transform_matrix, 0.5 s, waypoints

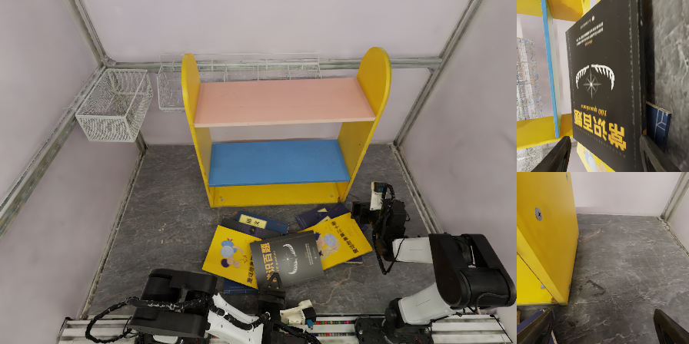R 385 -317 86, 92 -6 -40, -4 -100 5, 92. L 112 18 67, 92 -22 -33, -34 -2 -94, 64. Camera -134 71 872, 64 -1 -77, -2 -100 0
right matrix: 0.400 -0.040 0.916 0.385 0.027 -0.998 -0.055 -0.317 0.916 0.047 -0.398 0.086; gripper: 0.092
left matrix: -0.201 -0.342 0.918 0.112 -0.975 -0.016 -0.219 0.018 0.090 -0.940 -0.330 0.067; gripper: 0.064

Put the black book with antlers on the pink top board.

left matrix: -0.240 -0.318 0.917 0.096 -0.971 0.097 -0.220 0.009 -0.019 -0.943 -0.332 0.053
